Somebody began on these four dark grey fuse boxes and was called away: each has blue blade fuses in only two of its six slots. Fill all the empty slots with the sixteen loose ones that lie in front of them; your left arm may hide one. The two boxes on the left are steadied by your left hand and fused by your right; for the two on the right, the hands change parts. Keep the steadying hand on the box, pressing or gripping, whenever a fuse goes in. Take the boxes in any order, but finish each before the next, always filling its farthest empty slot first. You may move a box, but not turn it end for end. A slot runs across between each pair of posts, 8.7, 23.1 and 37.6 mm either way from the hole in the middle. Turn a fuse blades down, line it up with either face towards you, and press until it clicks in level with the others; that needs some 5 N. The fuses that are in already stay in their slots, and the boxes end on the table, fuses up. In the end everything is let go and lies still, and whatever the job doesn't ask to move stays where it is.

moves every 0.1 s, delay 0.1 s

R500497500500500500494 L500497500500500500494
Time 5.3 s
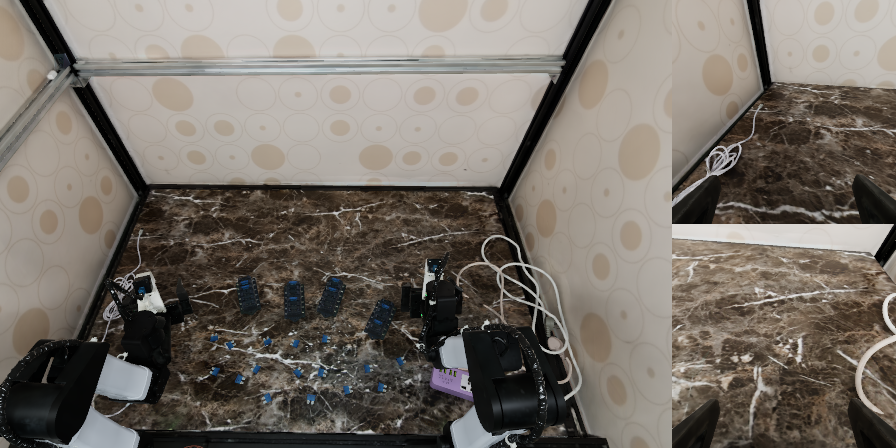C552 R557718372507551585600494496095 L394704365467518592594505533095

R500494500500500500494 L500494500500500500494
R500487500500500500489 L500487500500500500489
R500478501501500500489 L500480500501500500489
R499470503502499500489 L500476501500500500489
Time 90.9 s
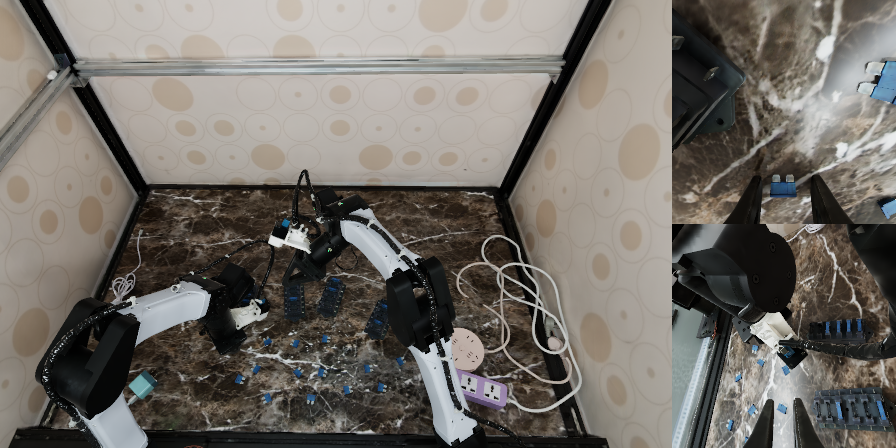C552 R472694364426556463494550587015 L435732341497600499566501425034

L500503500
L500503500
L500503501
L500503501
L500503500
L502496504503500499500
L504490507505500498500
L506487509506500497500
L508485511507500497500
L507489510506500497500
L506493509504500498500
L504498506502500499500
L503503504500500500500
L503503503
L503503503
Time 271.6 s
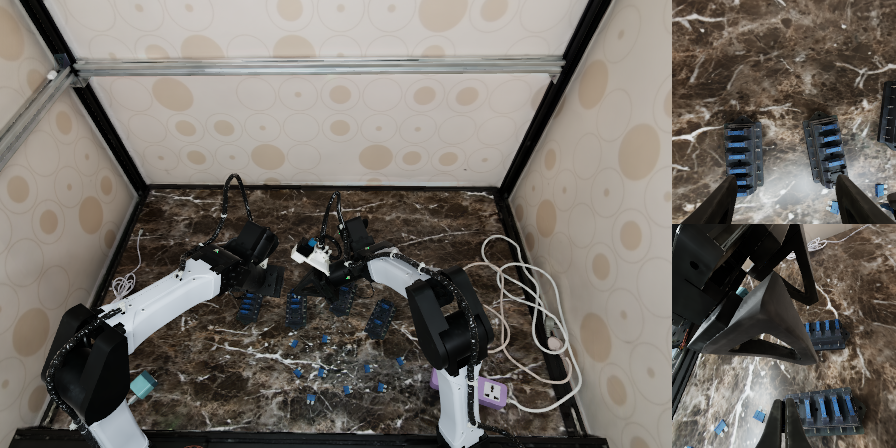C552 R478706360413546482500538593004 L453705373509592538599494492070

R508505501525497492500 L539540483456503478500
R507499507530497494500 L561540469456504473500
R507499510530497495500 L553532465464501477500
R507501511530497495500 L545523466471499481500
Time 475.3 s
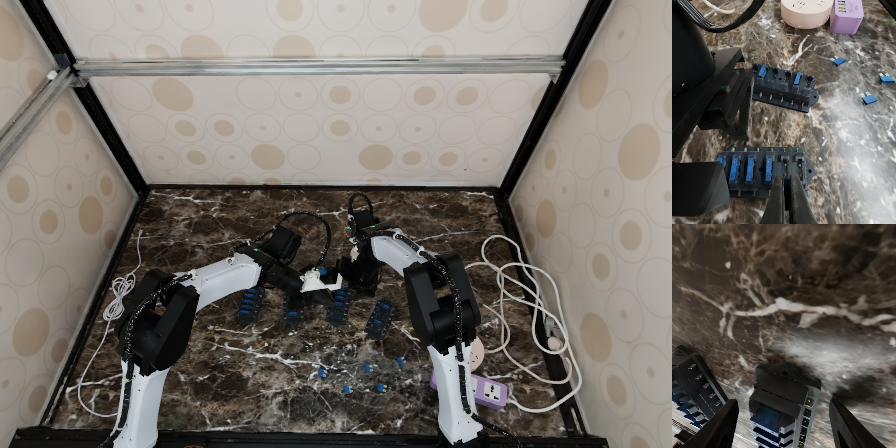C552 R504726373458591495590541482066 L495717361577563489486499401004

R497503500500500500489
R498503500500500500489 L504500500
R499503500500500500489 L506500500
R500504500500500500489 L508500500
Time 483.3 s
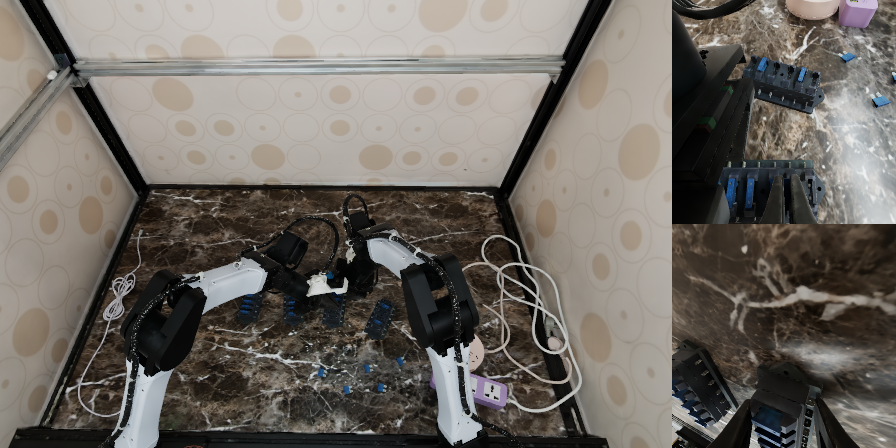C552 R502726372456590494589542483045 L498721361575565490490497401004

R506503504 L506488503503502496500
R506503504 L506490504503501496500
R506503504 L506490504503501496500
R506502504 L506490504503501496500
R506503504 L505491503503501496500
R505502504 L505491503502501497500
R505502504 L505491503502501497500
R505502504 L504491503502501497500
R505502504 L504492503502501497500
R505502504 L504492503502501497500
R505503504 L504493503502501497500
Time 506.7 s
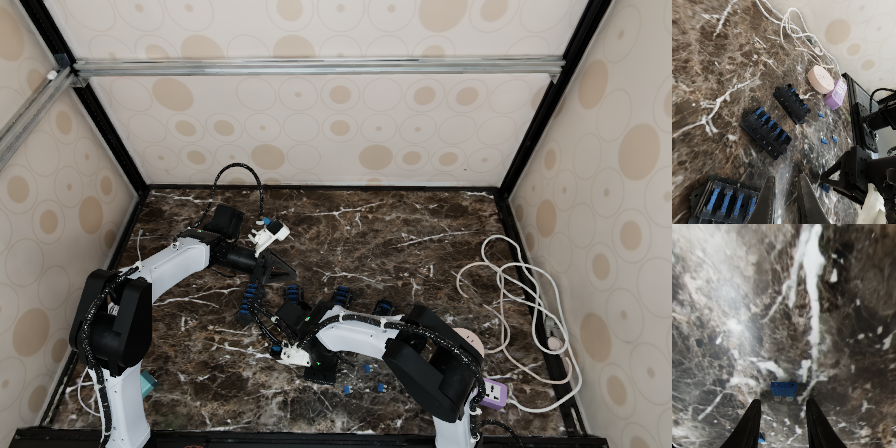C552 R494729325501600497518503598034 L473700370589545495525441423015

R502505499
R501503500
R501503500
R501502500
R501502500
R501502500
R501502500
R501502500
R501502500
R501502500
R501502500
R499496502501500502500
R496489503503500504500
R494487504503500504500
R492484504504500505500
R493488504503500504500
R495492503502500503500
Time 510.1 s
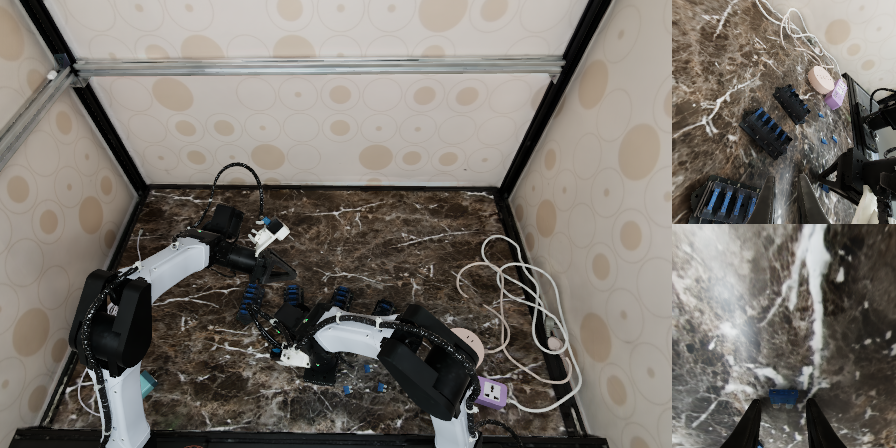C552 R494730325503600498518502598033 L473699370589545495525441423015

R500502498498500499489
R500502497498500500489
R500502497498500500489
R501502497498500500489
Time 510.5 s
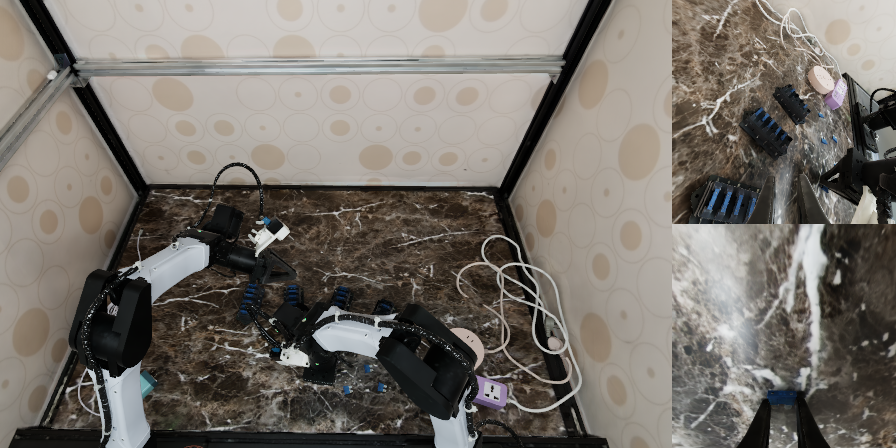C552 R494730325503600498518502598018 L473699370589545495525441423015

R501502497498500500491
R501502497498500500492
R501502497498500500495
R500502496498500500495
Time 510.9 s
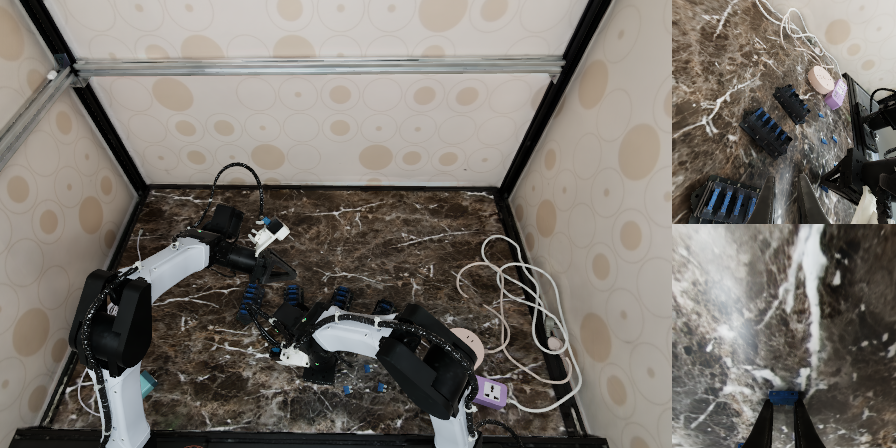C552 R493730325503600498518502598016 L473699370589545495525441423015

R500500496498500500504
R500498496
R501494497
R501489497
R501485498499501500500
R501480498
R499473508506508503500
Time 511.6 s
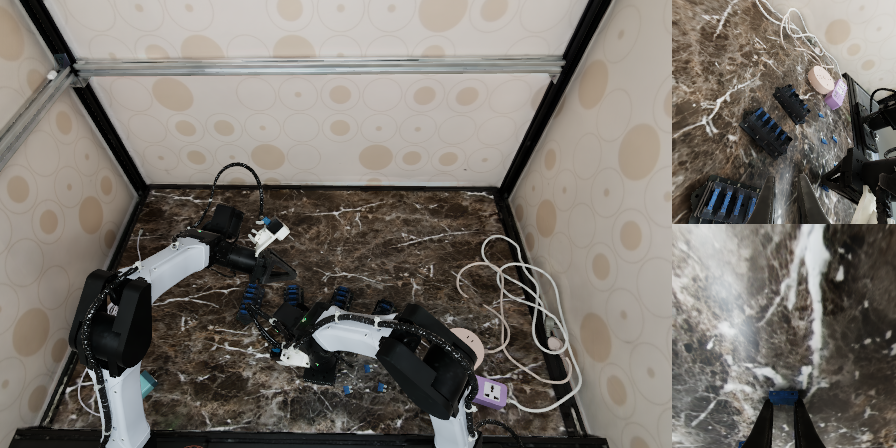C552 R494730325505600497518502598016 L473699370589545495525441423015

R496467518513514506500
R495459534524525512500
R493451546533533517500
R493447555538541523500
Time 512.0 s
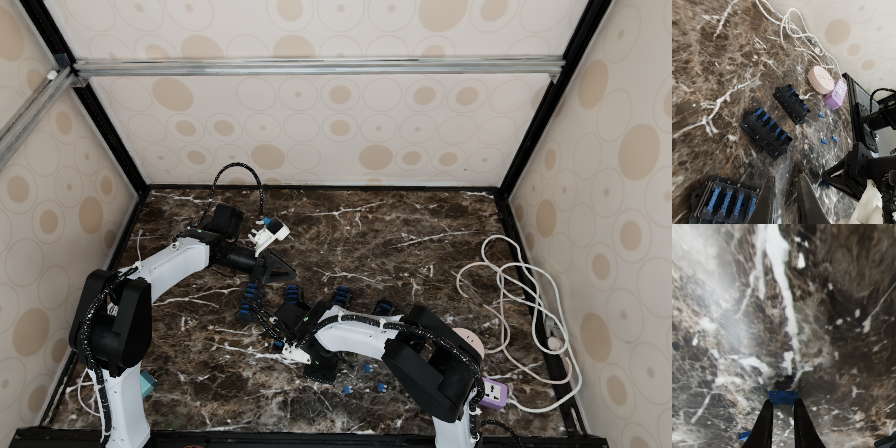C552 R495726327504600505531494595016 L473699370589545495525441423015

R493446562541546527500
R494446565541549532500 L502501499
R493443568542550536500 L504501497500502500500
R492442564539546537500 L514500491500504500500
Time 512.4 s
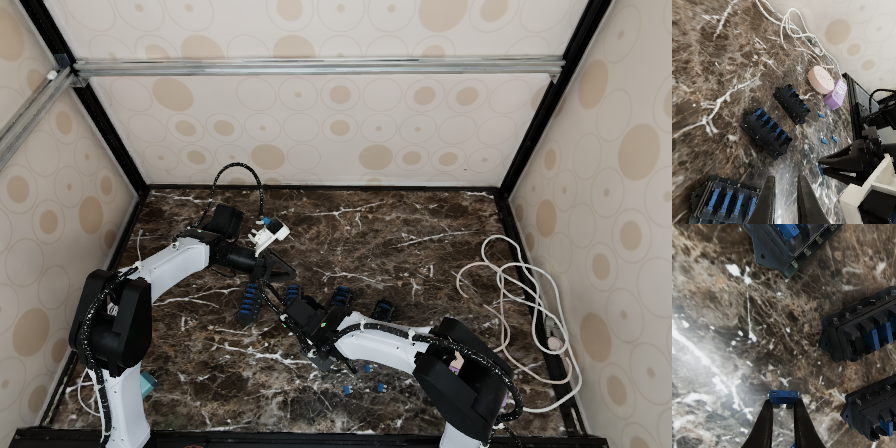C552 R496719339496593538567474570016 L473699371589545495526441423015

R491441559537541538500 L523500485500507500500
R492446546529530532500 L532501479500509500500
R494451534523522526500 L535502477500510500500
R494455525518514519500 L525504483499507500500
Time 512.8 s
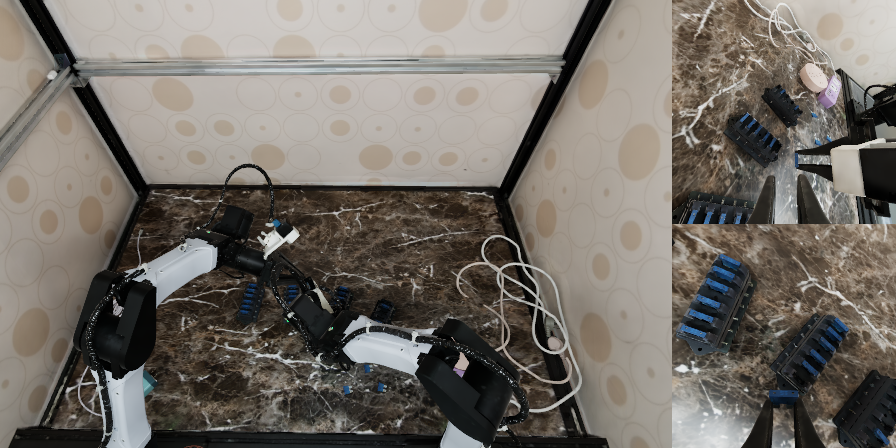C552 R495715351494579562591479536016 L480698366589545490520442421015

R495459518514509515500 L516505491499504500500
R496463514512506512500 L507506497
R496465512511504511500 L505506498
R496465512510504510500 L505506498
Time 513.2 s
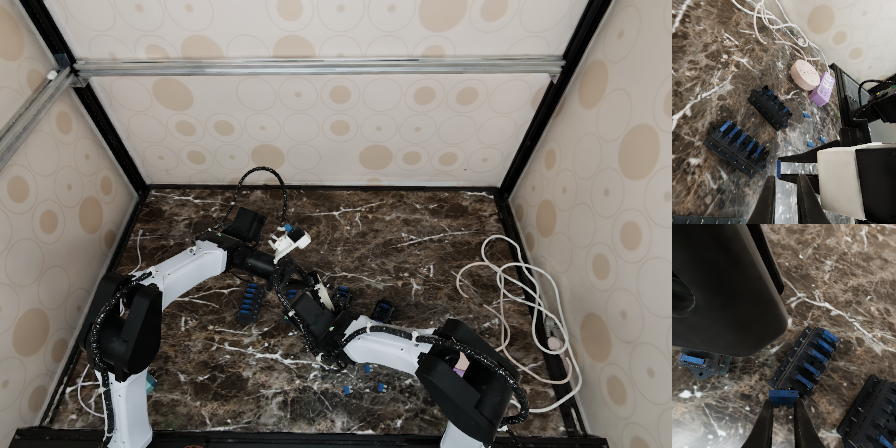C552 R494713353494575566594483529016 L484698364588545487517443420015

R496465511510504509500 L504506498
R496468510509503508500 L504506498
R497475508507502506500 L504506499
R497485506504501504500 L503506499
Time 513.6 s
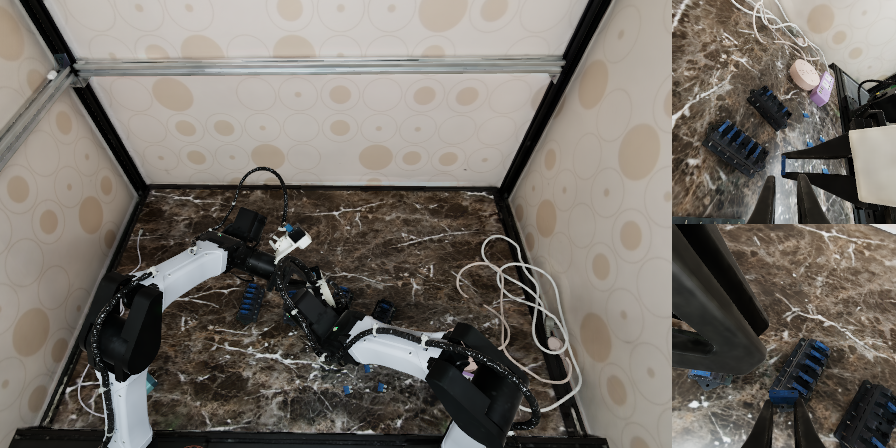C552 R494707355491570571596486526016 L485698363588545486517443420015

R497493504 L503506499
R497497502 L501506500
R497498501 L501506500
L500504500
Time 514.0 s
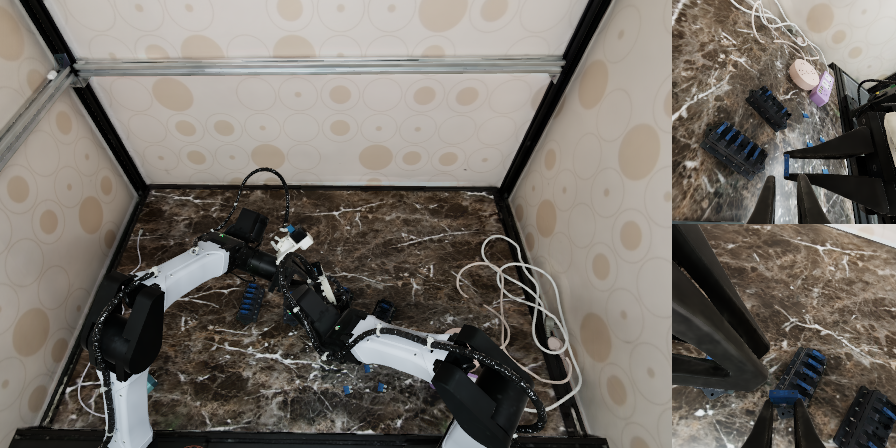C552 R494705356490568573596488524016 L485699363588545486516443420015

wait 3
R499502499
R500502499
R500502499
R500502499
R500502499
R500502499
R500502499 L503500499
R500502499 L507501499
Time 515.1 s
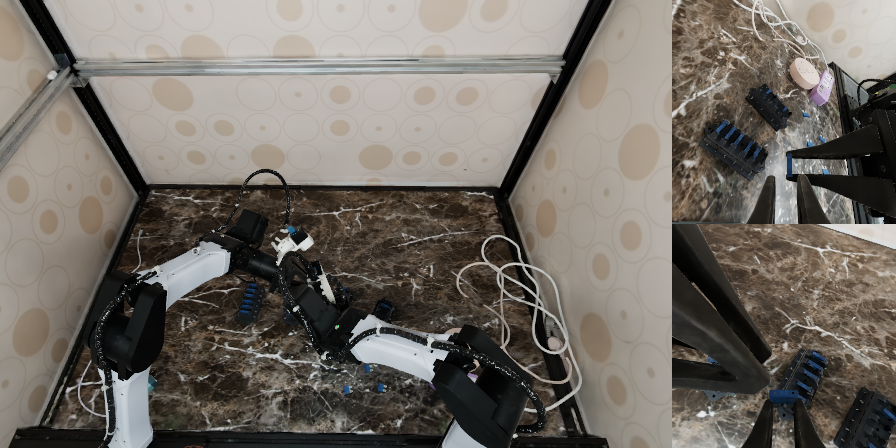C552 R493704356490567573596488524016 L486699363588545485516442420015

L512503497500501501500
R500502499 L517506496
R500502499 L516509495
R500502499 L513511496500499502500
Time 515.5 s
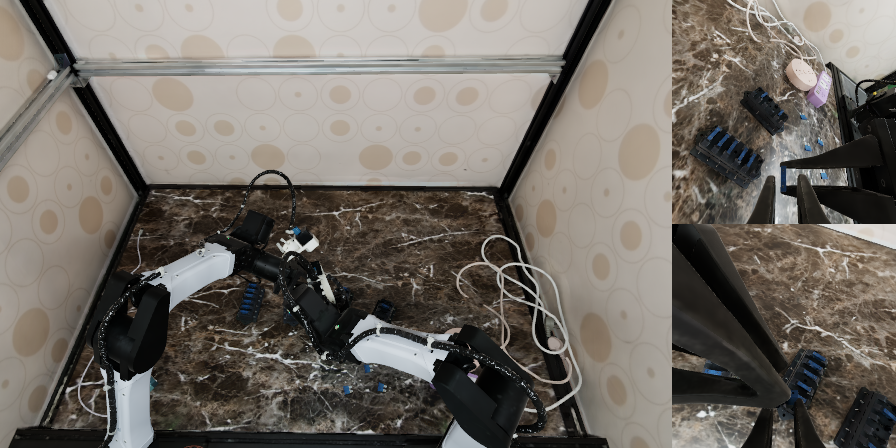C552 R493704356490567573596488524016 L489699362588544483514442420015

L507512499500498503500
L502514499499498503500
L498515499499498504500
L497516499499498504500
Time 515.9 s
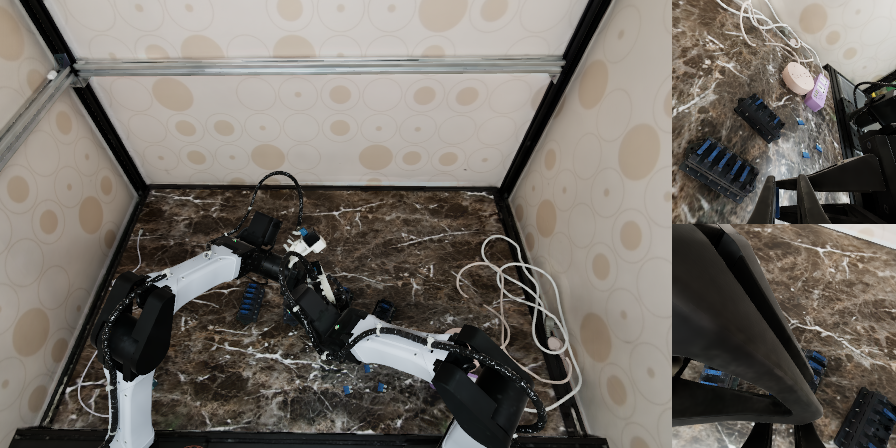C552 R493704356490568573596488524016 L493699361589543483513442419015

L497515498499498504500
L497515498499498504500
L497515498498498505500
L498512499499498504500
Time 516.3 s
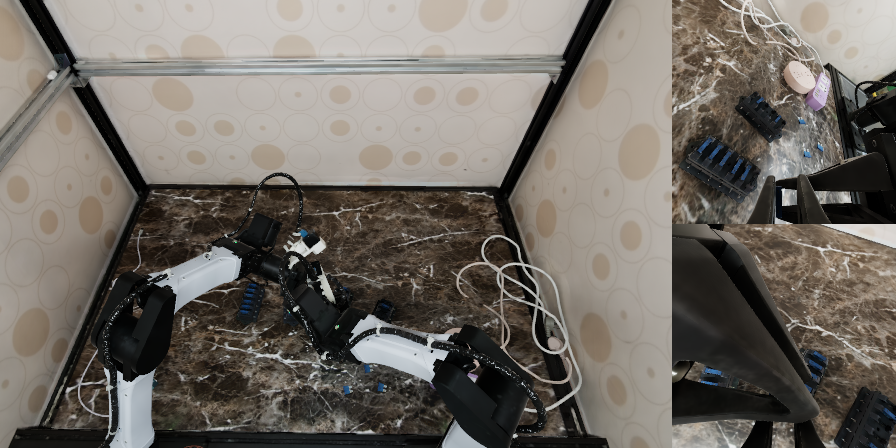C552 R493705356490568573596488524016 L492700361589543483513442420015

L498509499499499503500
L499506499
L500502499
L500501499
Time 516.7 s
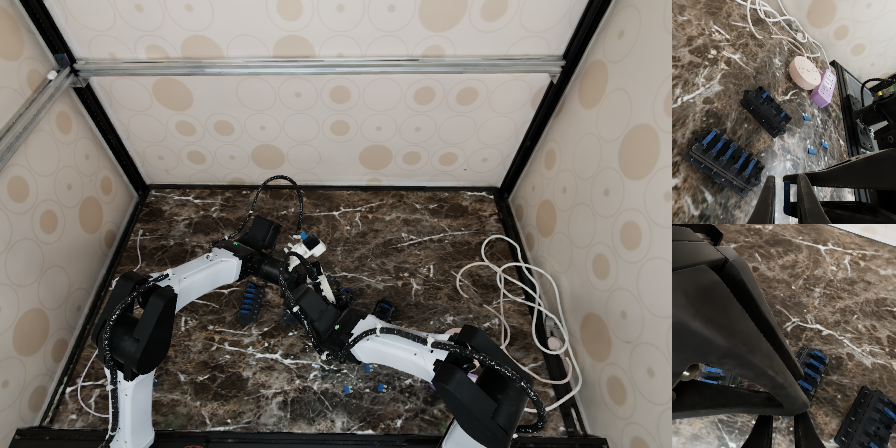C552 R493705356490568572596488525016 L492703361588546484516442420015

hold
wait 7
L500500499500500500494
L501499499500500500494
L501499499500500500493
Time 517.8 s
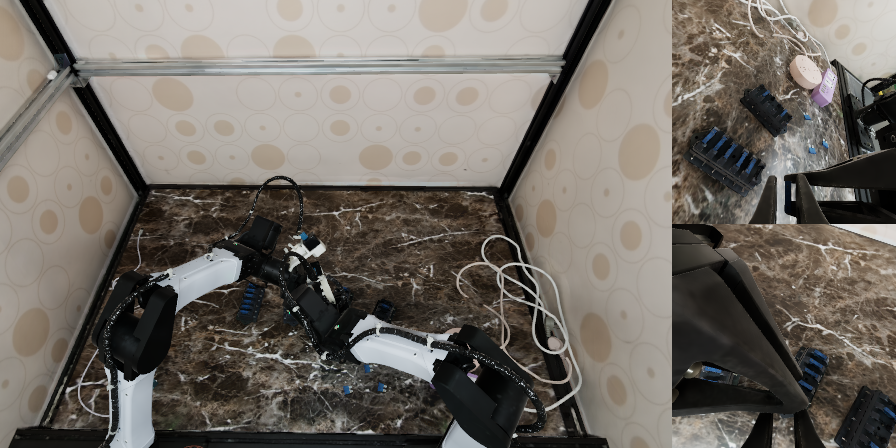C552 R493705356490568572596488525016 L492703361587546484516442420011

L500499500500500500494
L500499500500500500495
hold
hold
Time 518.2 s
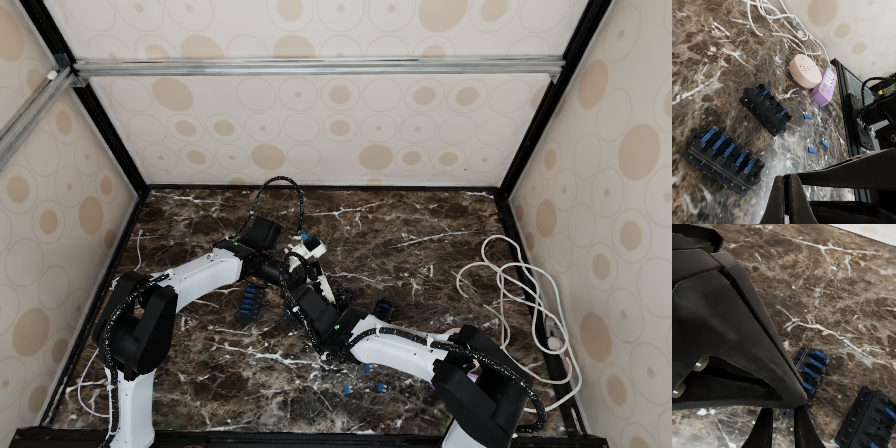C552 R493705356490568572596488525016 L492703361587546484516442420004

hold
L500499500500500500504
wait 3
R500499501500500500540
R500499500500500500540
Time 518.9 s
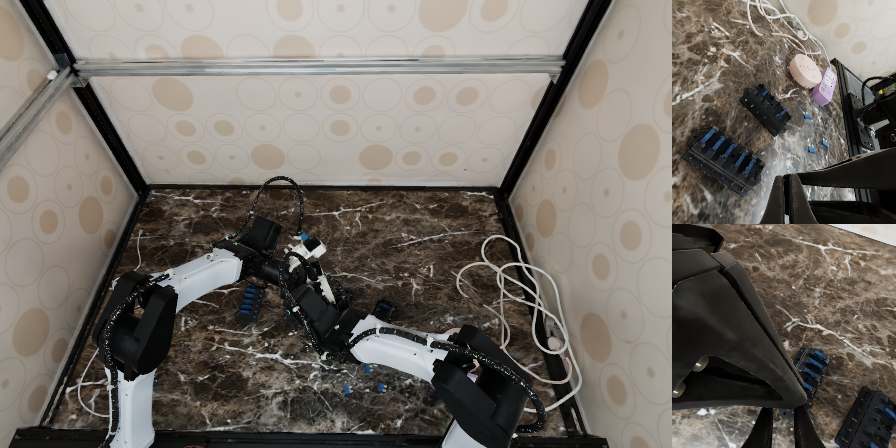C552 R493705356490568573596488525023 L492703361587546484516442420004

R500500500500500500538 L500498501
R500501499499500500515 L501498502
R500501499499500500508 L501498502
R500502498 L501498502
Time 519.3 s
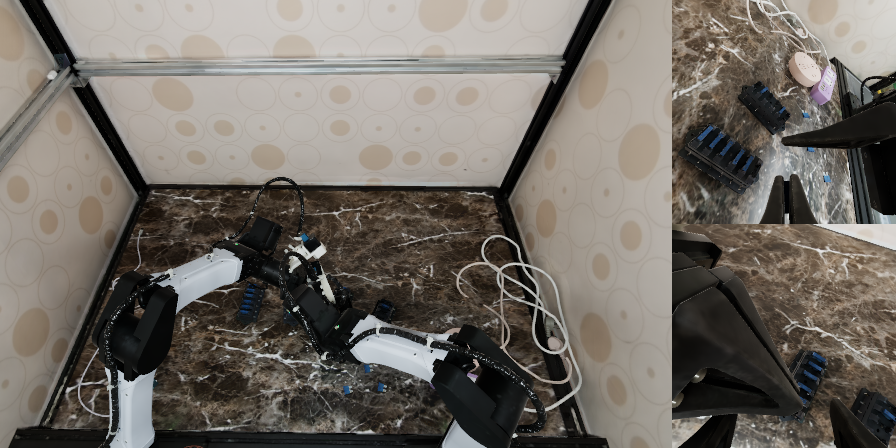C552 R493704356490567573596488524068 L492703360587547483517441421004

R500502498 L501498503
R500502499 L501498502
R501502496 L500497503
R501503493 L500495504
R506503490497500500500 L497494504
R512503487495500500500 L495492504503501499500
R527501495486502502500 L486494498507504500500
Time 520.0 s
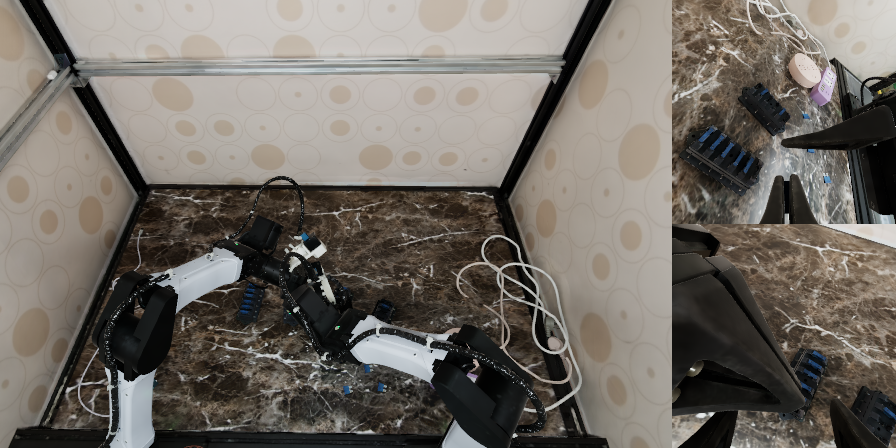C552 R494705356491568573597488523069 L492703360587547483516441421004

R540497503478503506500 L478495492512506501500
R548498517467507512500 L473497486518510501500
R546500523459509517500 L468499483523512502500
R547510529454516517500 L466508479521513505500
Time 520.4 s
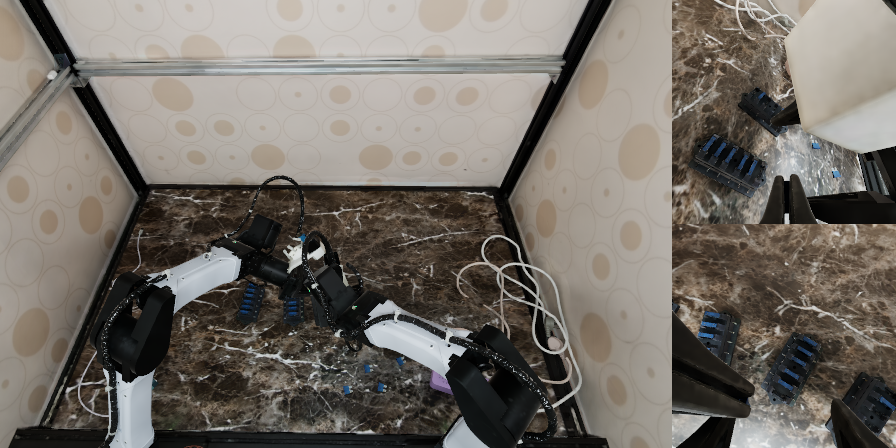C552 R500705358481582555597505525070 L491700361587546485508456410004

R551525534451523515500 L466523472516515510500
R539534534455527516500 L478534466509517511500
R501535514457520525500 L494528476516520509500
R472529492465510526500 L509525492521520506500
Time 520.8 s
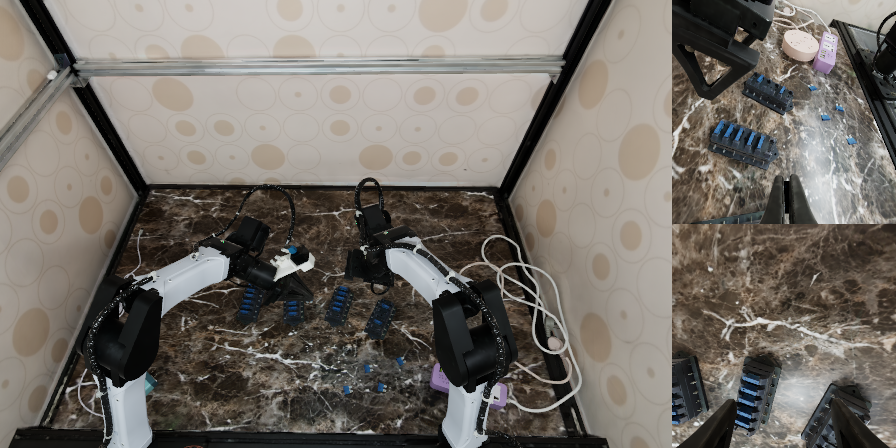C552 R516712376478595524596525490070 L484703357583554485498475403004

R468521487473507523500 L518527502522520505500
R476512486483504516500 L520525508518516504500
R482506489489503511500 L517523509515512503500
R485506493493501507500 L510517506509507503500
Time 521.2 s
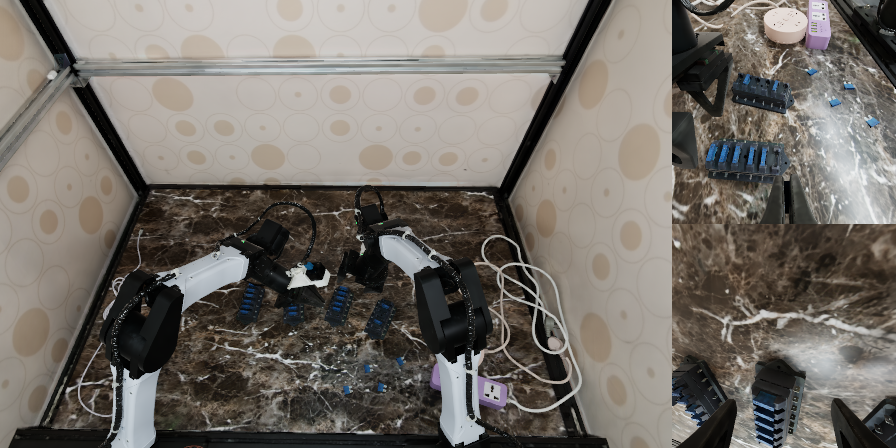C552 R510721375463593504590537476070 L491710358578560480480494402004

R486509494495500505500 L506514505506504502500
R487511494496499504500 L504511505504502502500
R487511494496499504500 L504510504503501501500
R488509492496498504500 L503508504
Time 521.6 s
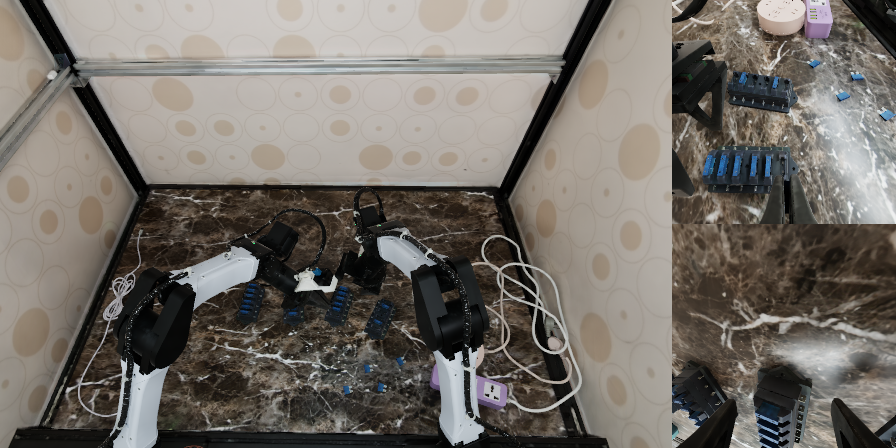C552 R508723376461592504588538473070 L493714358576562479476498403004

R490510491495498504500 L503507504
R492508490495498503500 L501506504
R493506489495498503500 L500505503
R493505488495498503500 L499504503
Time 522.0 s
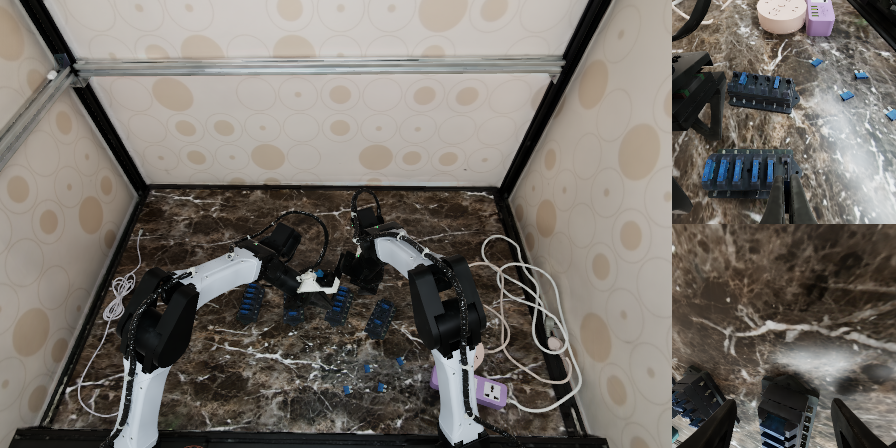C552 R507724376461592505588539473070 L494715358576562480475499403004

R494504488495498503500 L499503503
R495505487495498503500 L499503502
R495505487494498503500 L499503503
R495504489495499502500 L499503502
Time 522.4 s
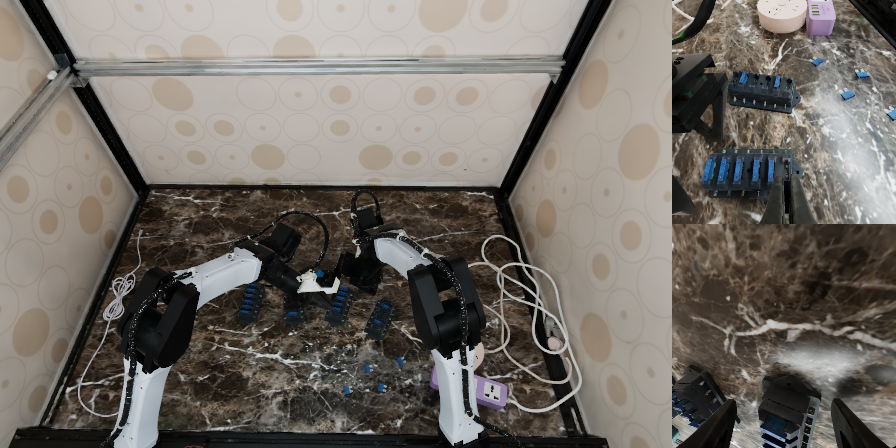C552 R506725376460592504588540473070 L494715359576562480475499403004

R496501493496499502500 L499503502
R499501494497499501500 L499502501
R501501496
R501501498
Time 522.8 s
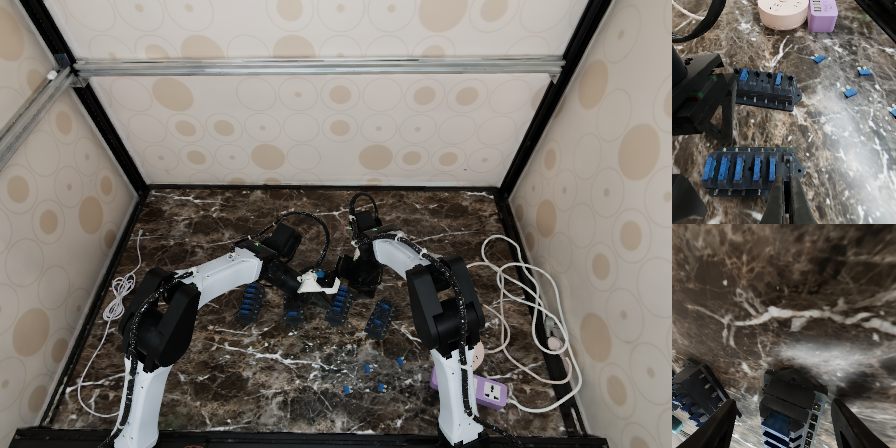C552 R505725374458591501587541473070 L494716359575563480475499403004

hold
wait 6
R501501501501500499494
R501503500501500499494
R501505500500500499489 L501500499
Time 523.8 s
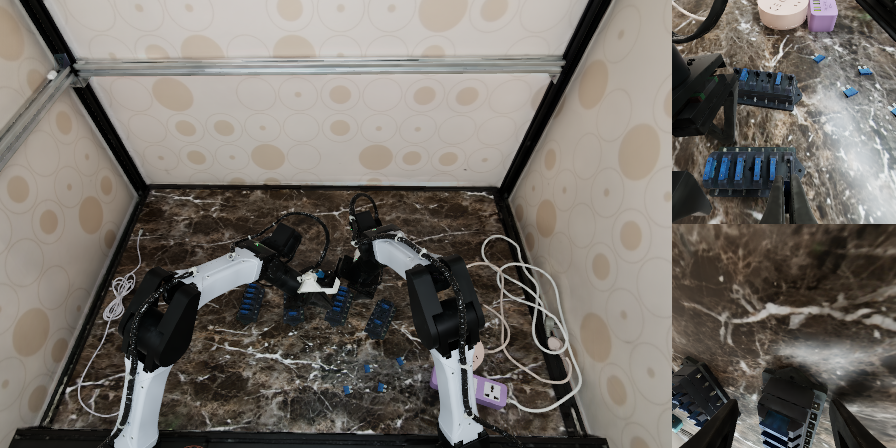C552 R505725373458591500587541473066 L494716359575563480475500403004

R501506499500501499489 L502500499
R501505500501501499489 L504500499
R501504501501501500489 L506501498
R500502502502501500489 L509501498
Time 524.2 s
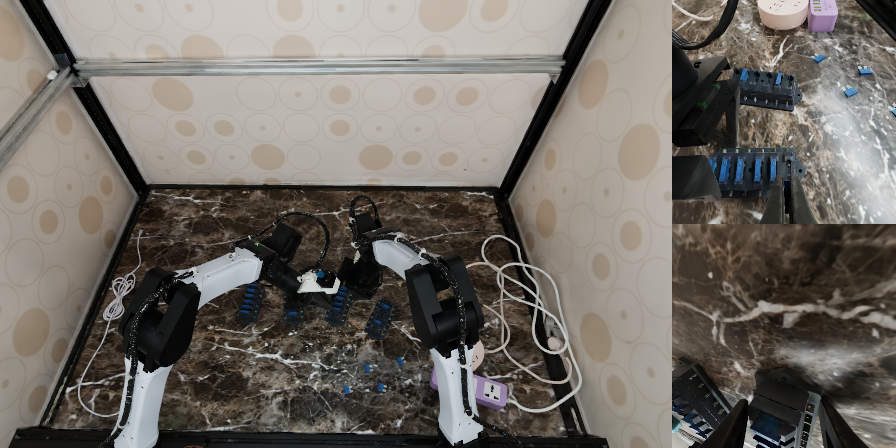C552 R505727373458591499587540472051 L494716359576563480475500403004

R500500503502501500489 L511502497499500501500
R500500503502501500494 L511502497
R500500503502501500494 L511501497
R500500503502501500494 L508501497
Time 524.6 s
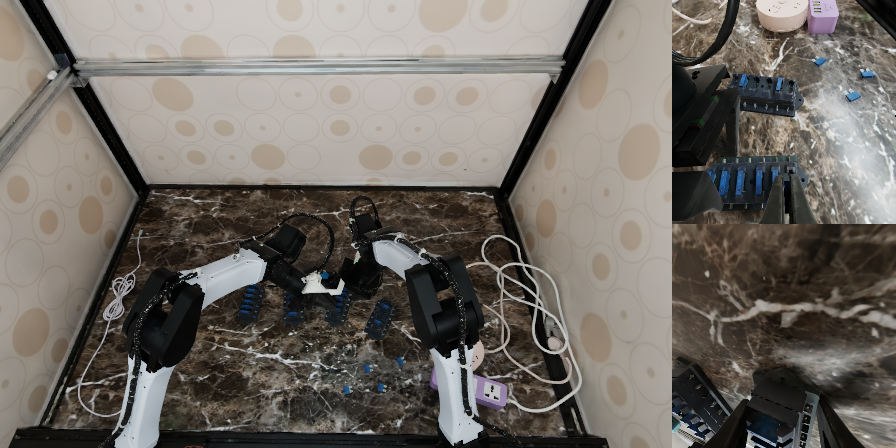C552 R505727372458591499587540472049 L497717359575563480474501403004

R500500503502501500504 L506501498
R500500503 L505501498
R500500503 L503501499
R500500503 L503501499
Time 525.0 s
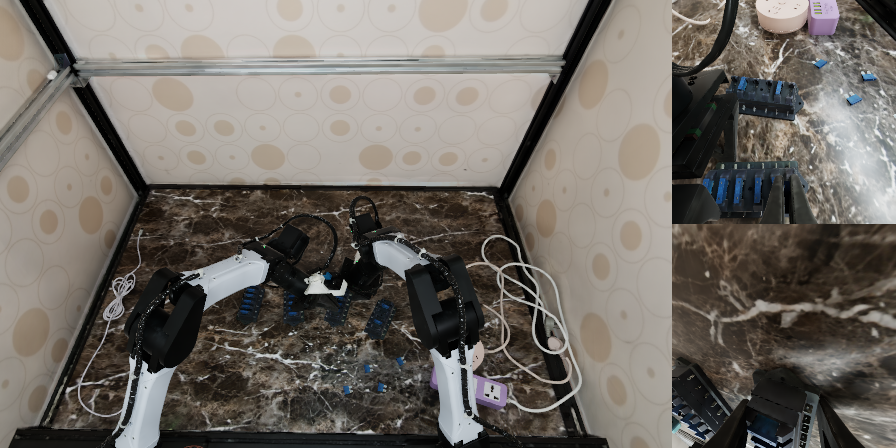C552 R505727372458591499587540472049 L498717358575563480474500403004

R500500503 L503501499
R500500503 L503501499
R500500503 L502500499
R500500503
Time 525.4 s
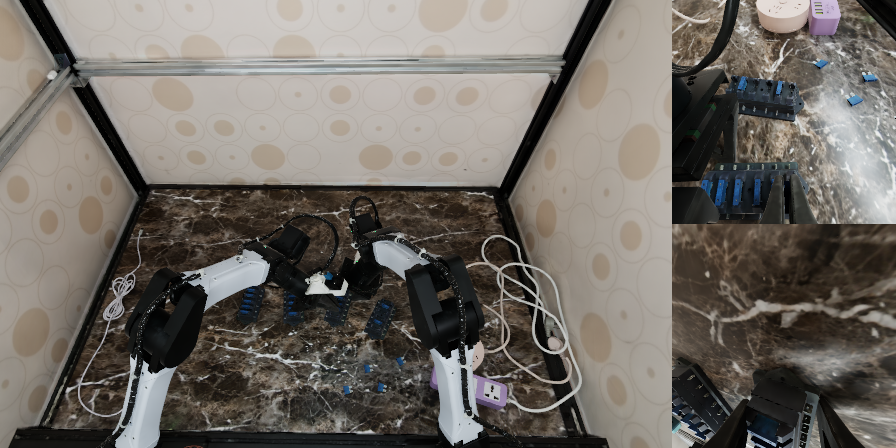C552 R505727373458591499587540472049 L499717358575563480475499403004

R500500503
R500500503
R500500503
R500500503
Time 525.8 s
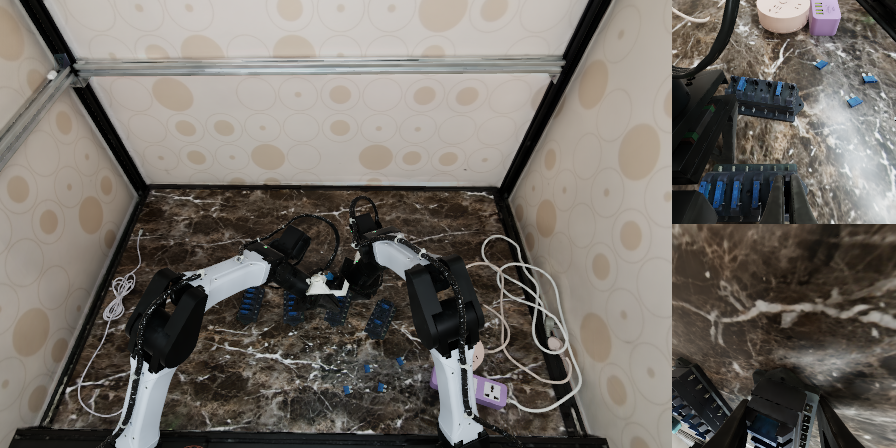C552 R505727373458591499587540472049 L499717358575563480475499403004

R500500503
R500500503
R500500502
hold
R500500501 L500499499
L499499499500499500500
hold
L498499498
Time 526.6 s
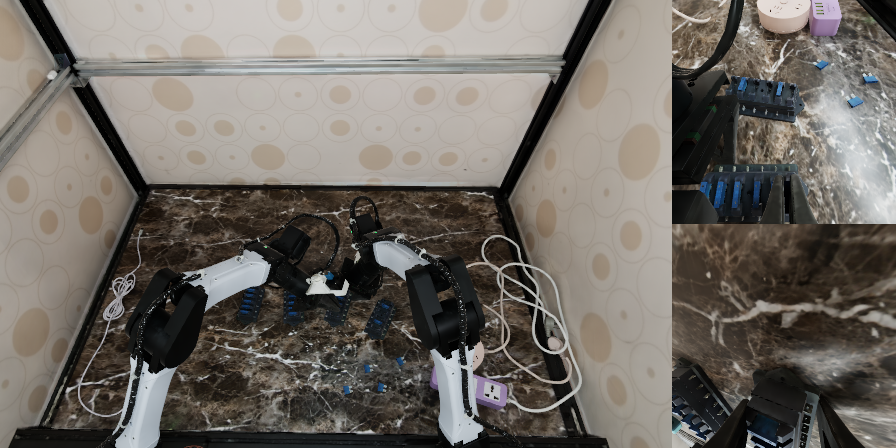C552 R505727373458591500587541472049 L499717358575563480475499403004

L498499497499499500500
L497500496
L497500496
L497499496
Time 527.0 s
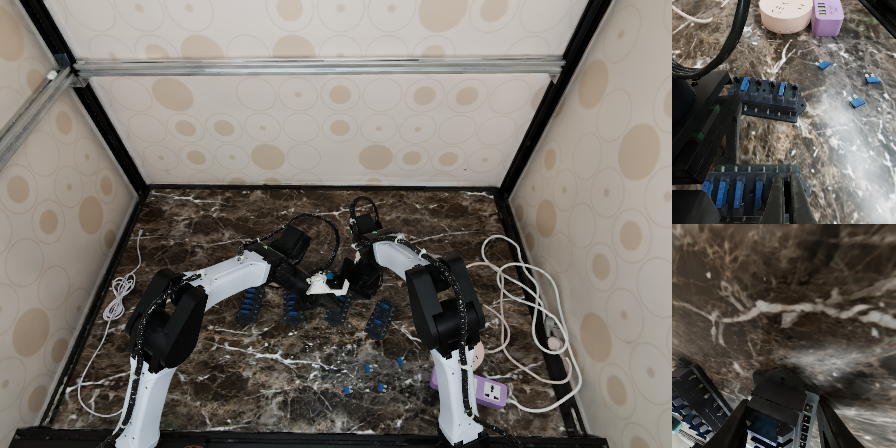C552 R505727373458591500587541472049 L499717358575563481476499403004

L498497498
L499495499
L500494500
L500494500
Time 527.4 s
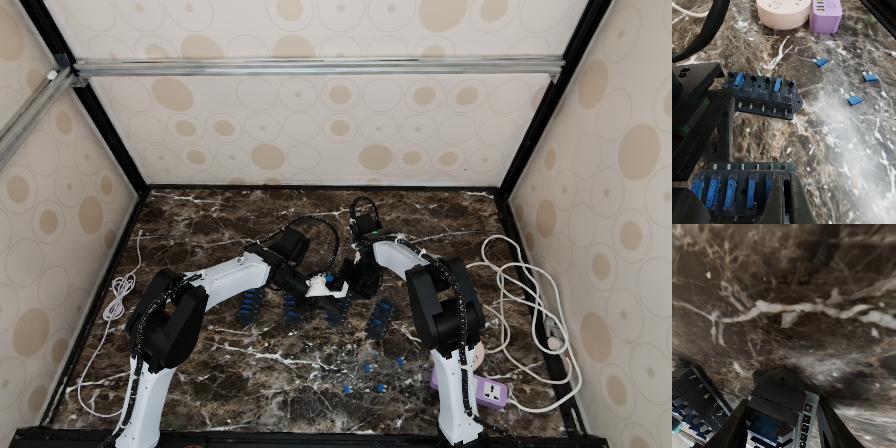C552 R505727373458591500587541472049 L498718357575563480476497403004

L500495501
L500497500
hold
hold
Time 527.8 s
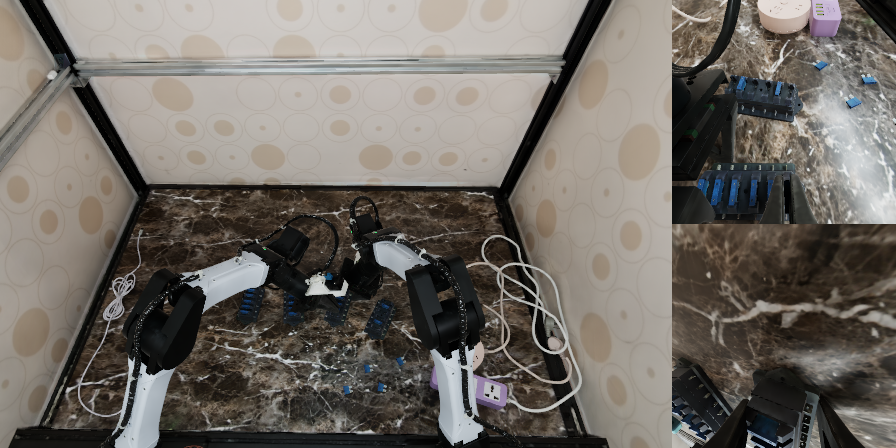C552 R505727373458591500587541472049 L498717358575563481476499403004

hold
L500506500499500500500
L499511500498500501500
L499516499497500502500
L498520498496500503500
L496526497495499505500
L494532495494499507500
L491534496494499508500
L490534496494498508500
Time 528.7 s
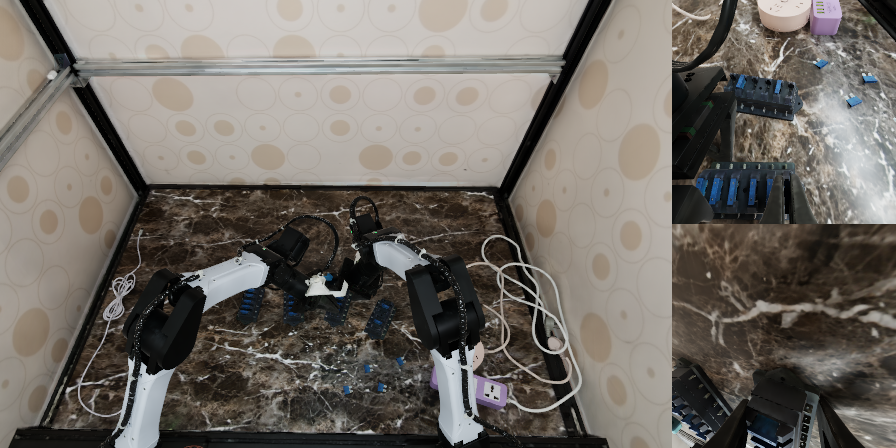C552 R505727373458591500587541472049 L498718357575564481477498403004

L496522497495500504500
L502510499497501499500
L502509499
L502509499497501499500
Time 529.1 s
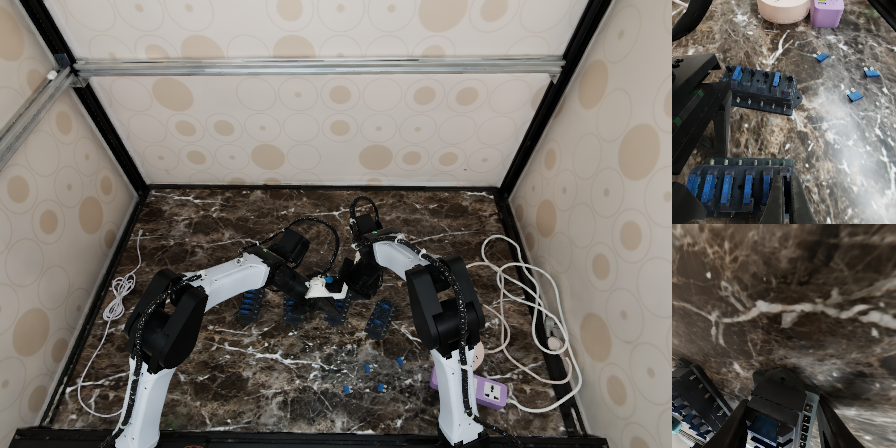C552 R505727373458591500587541472049 L498719357574565481477497403004

L502509499497501499500
L502509499497501500500
L501509499497501500500
L501509499497501500500
L501509499497501500500
L501508499
L501505499
hold
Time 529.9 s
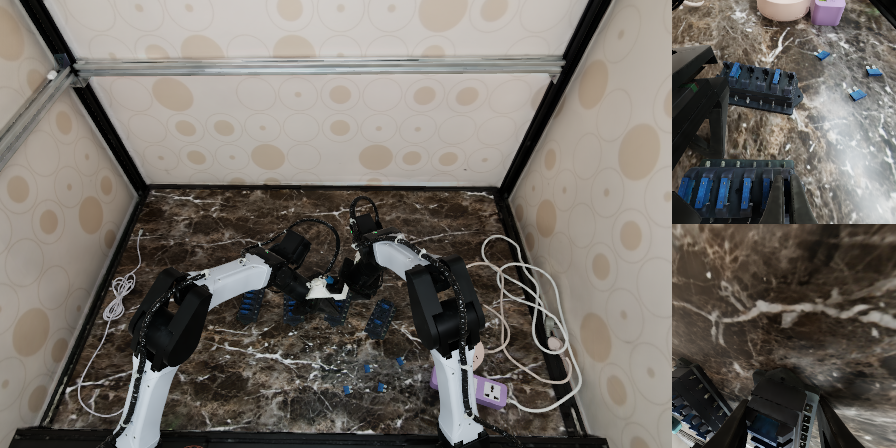C552 R505727373458591500587541472049 L498721357574564479477496403004

hold
hold
hold
L484532490495498512500
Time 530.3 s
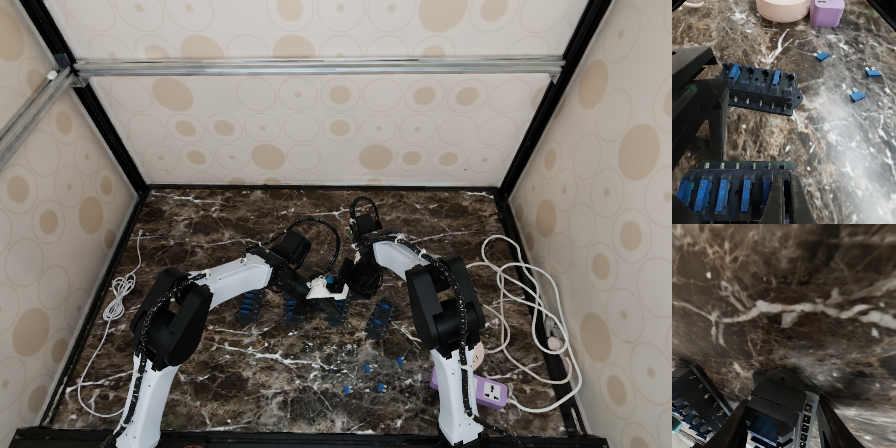C552 R505727373458591500587541472049 L498722357574564479476495403004

L468563479490496523500
L456581478490495531500
L444598476490494539500
L432608463485495546500
L421617450480495552500
L425614458483495550500
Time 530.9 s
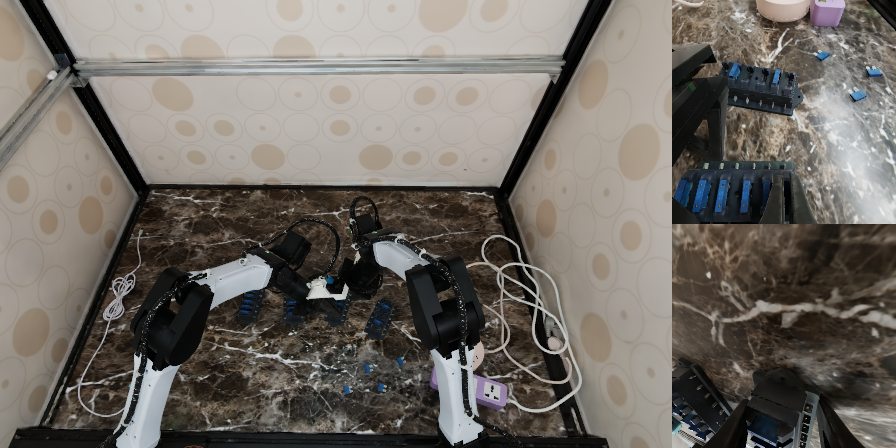C552 R505727373458591500587541472049 L498723357574564479476495403004

L429608464486494547500
L500500500500500500500
L500500500500500500500
L499503500
L498504500
L498504500
L498504500
L498504500
L498504500
L498504500
L498504500500499502514
L498504500500499502506
L498504500
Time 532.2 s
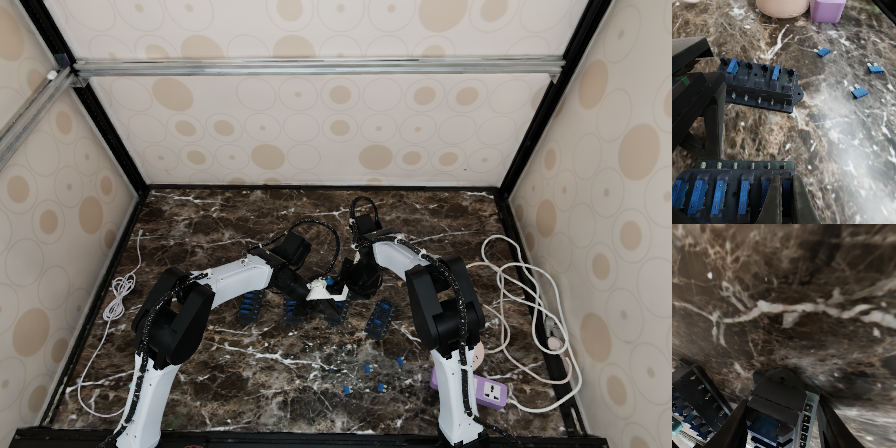C552 R505727373458591500587541472049 L498723357574564478476495403010

L498504502
L499502501
hold
hold
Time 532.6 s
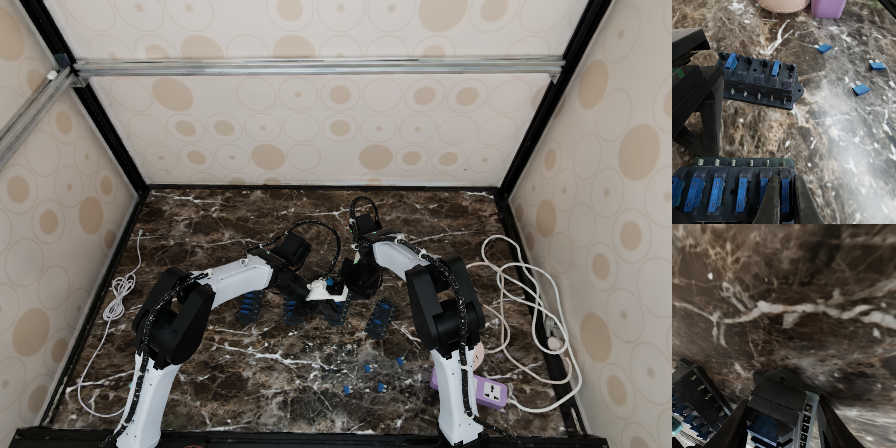C552 R505727373458591500587541472049 L498724357573565479477495403010

L500500500
L500499500
L500493501502500499500
L500488502503500498500
L495482503504500498500
L491476503505500497500
L478471503506500496500
L466467504507501495500
R502501500 L455466504506501495500
R502501501 L453468502505502495500
